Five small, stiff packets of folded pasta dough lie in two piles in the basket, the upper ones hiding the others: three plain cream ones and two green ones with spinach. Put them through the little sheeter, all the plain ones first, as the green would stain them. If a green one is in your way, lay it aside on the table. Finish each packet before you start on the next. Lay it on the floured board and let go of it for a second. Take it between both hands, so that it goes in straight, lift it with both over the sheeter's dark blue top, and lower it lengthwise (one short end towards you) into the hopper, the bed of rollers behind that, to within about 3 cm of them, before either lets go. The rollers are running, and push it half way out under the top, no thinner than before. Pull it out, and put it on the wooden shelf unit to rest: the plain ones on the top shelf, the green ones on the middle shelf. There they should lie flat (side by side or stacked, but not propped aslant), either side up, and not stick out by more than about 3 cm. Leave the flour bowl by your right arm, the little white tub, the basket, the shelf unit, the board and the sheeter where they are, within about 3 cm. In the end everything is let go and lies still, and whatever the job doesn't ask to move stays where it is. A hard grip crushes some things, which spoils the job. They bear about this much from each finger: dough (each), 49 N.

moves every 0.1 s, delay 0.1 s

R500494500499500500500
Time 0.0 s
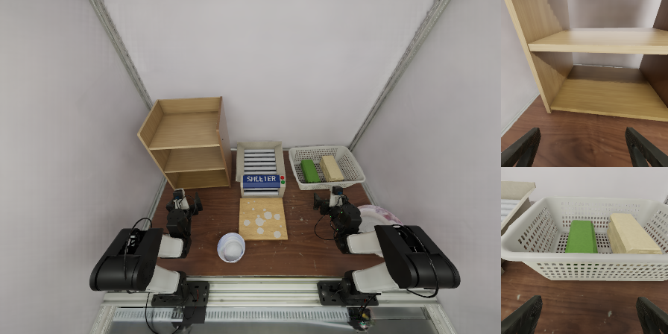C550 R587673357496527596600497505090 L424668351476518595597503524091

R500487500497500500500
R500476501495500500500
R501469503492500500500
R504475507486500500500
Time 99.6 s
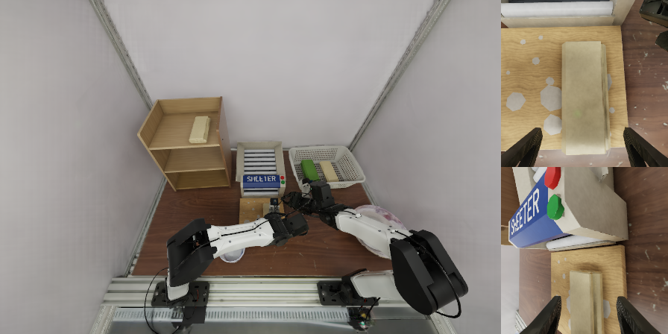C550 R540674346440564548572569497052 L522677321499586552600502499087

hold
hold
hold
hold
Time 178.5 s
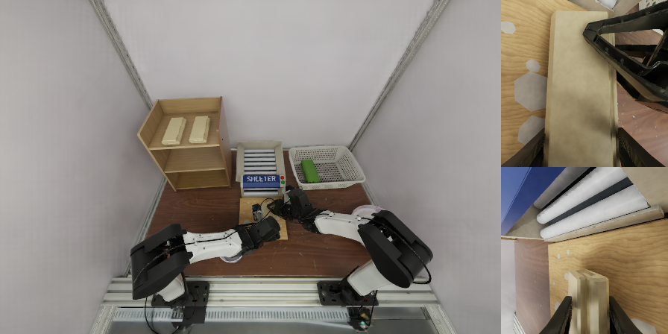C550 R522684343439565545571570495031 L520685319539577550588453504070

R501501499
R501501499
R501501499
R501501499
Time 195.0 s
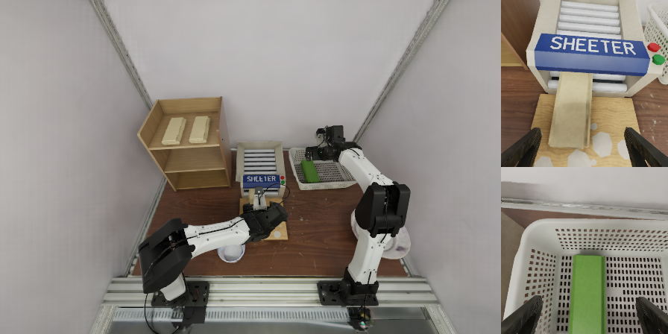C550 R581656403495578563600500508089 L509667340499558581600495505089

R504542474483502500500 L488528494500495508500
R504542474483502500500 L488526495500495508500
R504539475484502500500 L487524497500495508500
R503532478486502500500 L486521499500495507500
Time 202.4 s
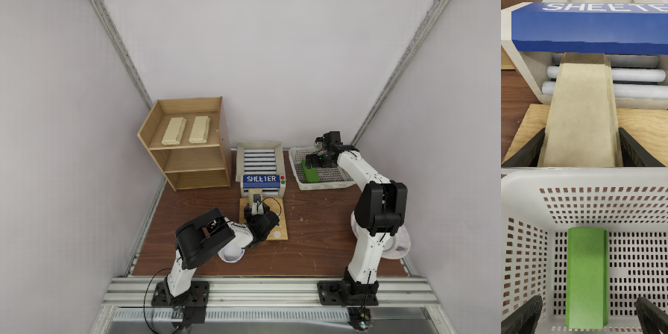C550 R583666396496586550600501506089 L505687350491539591600502509071

L513486471
L515484470
L515482475
L515479480
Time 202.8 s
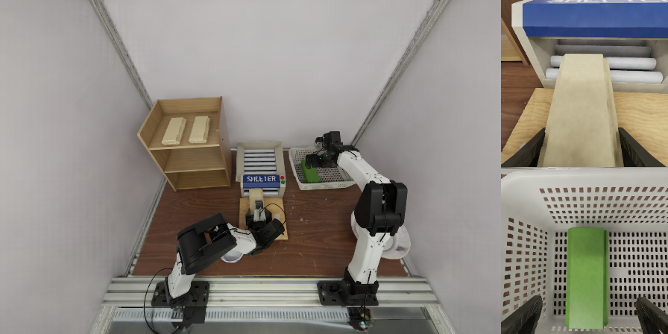C550 R583666396496586550600501506089 L507688341489540591599504510071

L514477484
L513476487501500497500
L512474489502500496500
L511473493503500495500
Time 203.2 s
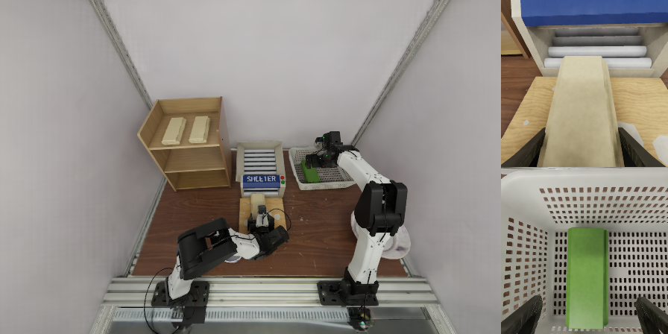C550 R583666396496586550600501506089 L509689336489542590599507509071

L511471494504499495500
L512470495505499494500
L512468494505499494500
L512467495506499494500
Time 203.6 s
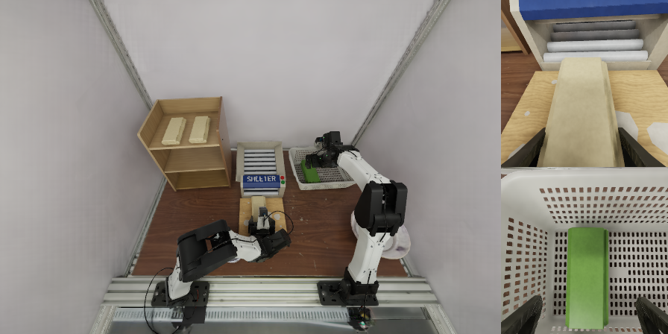C550 R583666396496586550600501506089 L510689334490543590599508507071

L510467498506498494500
L509467501506498494500
L508467503507498493500
L508467504507498493500
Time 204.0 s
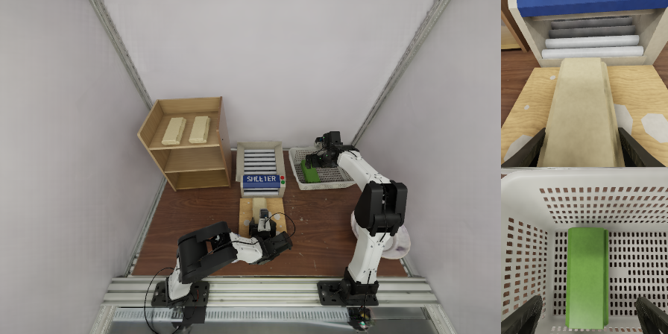C550 R583666396496586550600501506089 L510689332490544589599508507071

L508466504507498493500
L508466504507498493500
L507469504507498494500
L505476504506497495500
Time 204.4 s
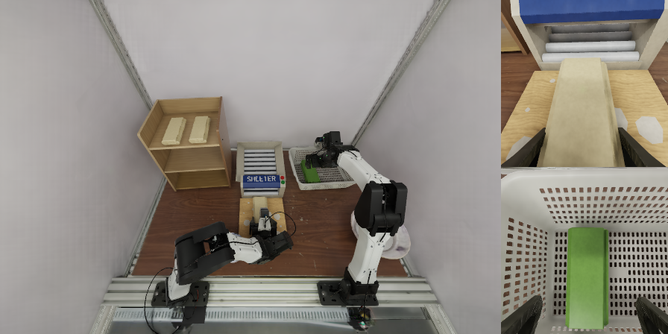C550 R583666396496586550600501506089 L512684333492543590600504507071

L501487503504497498500
L497496501
L496501500
L497502500
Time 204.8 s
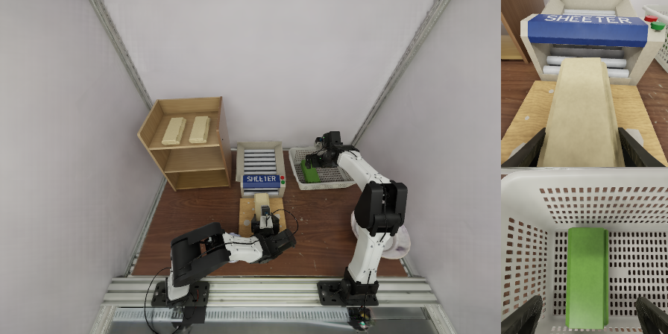C550 R583666396496586550600501506089 L513680333491539591600501509071

L499502500
L499502500
hold
hold
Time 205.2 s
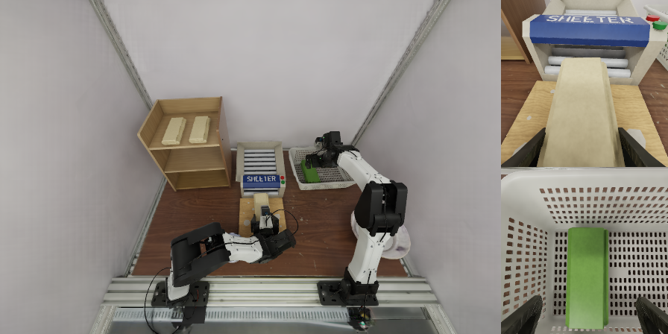C550 R583666396496586550600501506089 L513680333491539591600501509071

hold
hold
hold
hold
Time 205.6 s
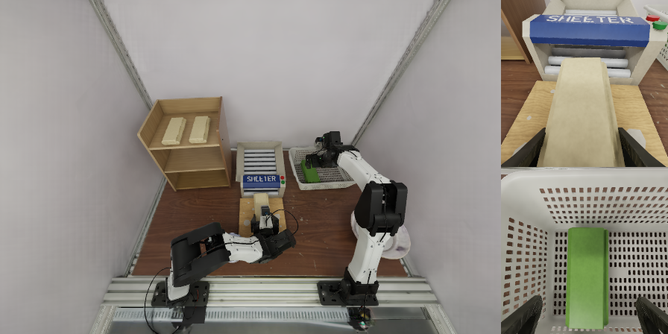C550 R583666396496586550600501506089 L513680333491539591600501509071

hold
hold
hold
hold
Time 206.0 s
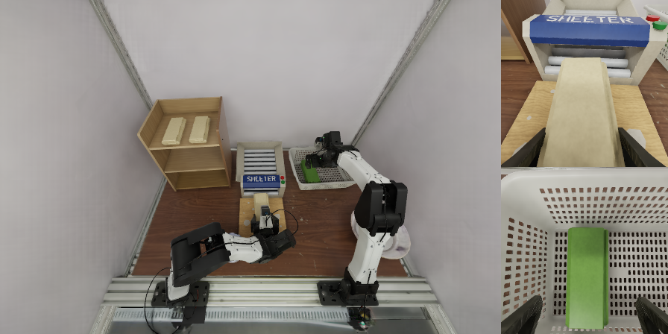C550 R583666396496586550600501506089 L513680333491539591600501509071

hold
hold
hold
hold
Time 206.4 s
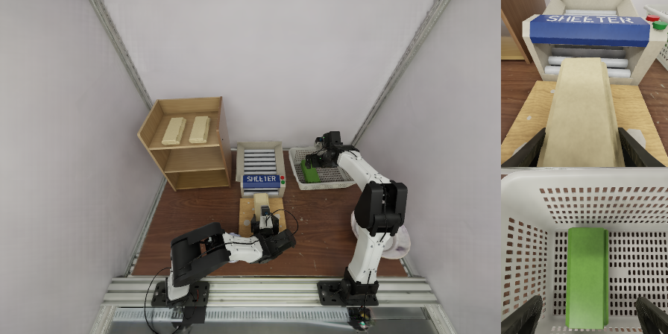C550 R583666396496586550600501506089 L513680333491539591600501509071

L499495499
L498488499
L497477498499501500500
L496465498498501499500
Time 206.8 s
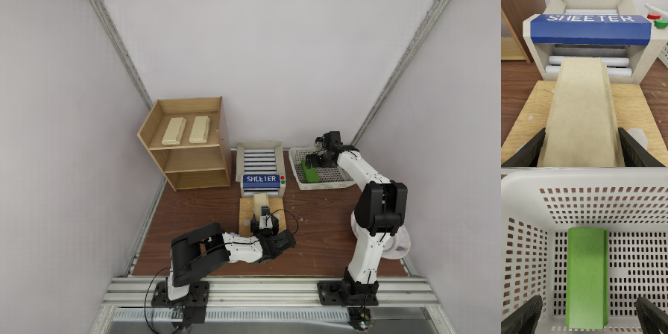C550 R583666396496586550600501506089 L512680333490540591599504509071

L496451497
L497445497497501498500
L492440497496501498500
L486438497494501499500
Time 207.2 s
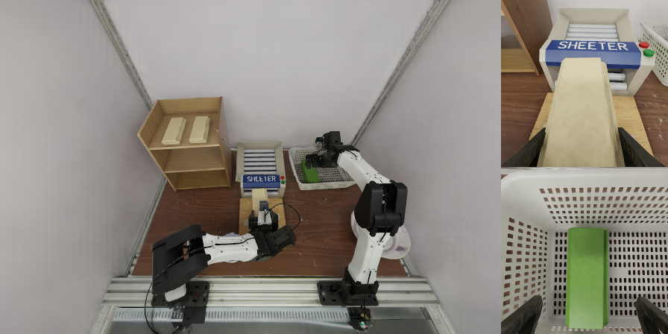C550 R583666396496586550600501506089 L510664332491540591600501510071

L476441496493502500500
L468446498493502501500
L463457500493502502500
L463466501493502503500
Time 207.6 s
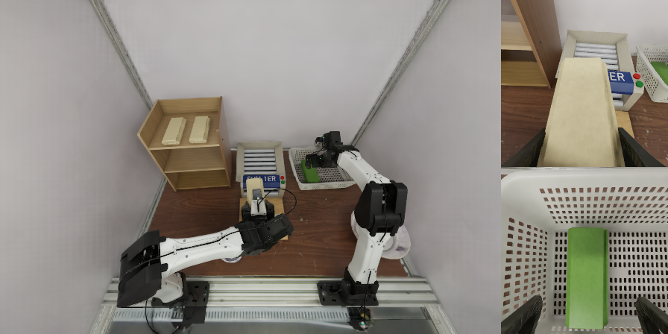C550 R583666396496586550600501506090 L501644332490541591599499511071

L466473501493503502500
L468475502493504501500
L469476502494505500500
L469477502494505500500
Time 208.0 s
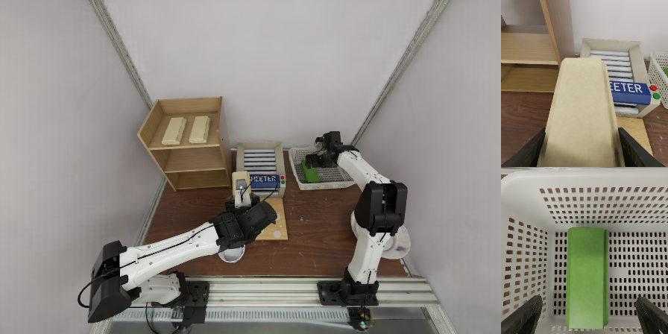C550 R583666396496586550600501506090 L488635334488544589599501513071

L470479502494506500500
L471481502494507500500
L473480502495507500500
L474479502495507499500
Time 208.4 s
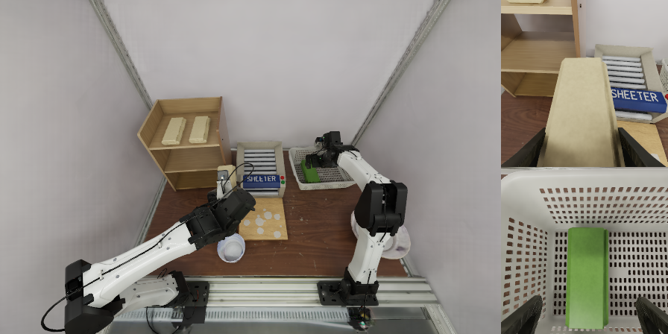C550 R583666396496586550600501506090 L474628335486546588599502515071

L476477503496508498500
L477474504496508497500
L479470505497509496500
L480467505498509495500
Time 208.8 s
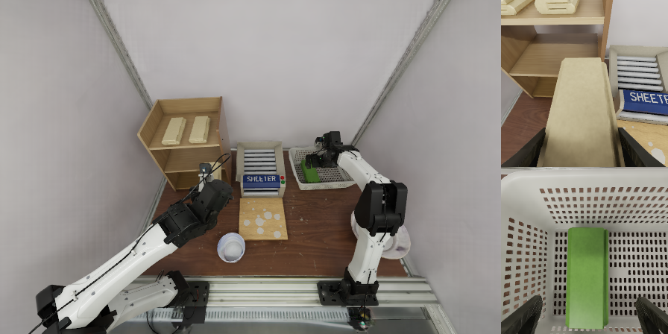C550 R583666396496586550600501506090 L461623336483550585598506516071

L481467506499510494500
L482468506499511494500
L484467506500512494500
L486465507501512494500
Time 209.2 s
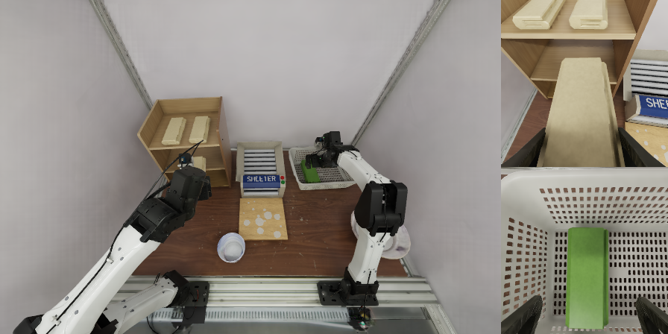C550 R583666396496586550600501506090 L447616337481554582598507519071

L487463508502513493500
L487462509503513493500
L488462511504514493500
L490464514504515494500
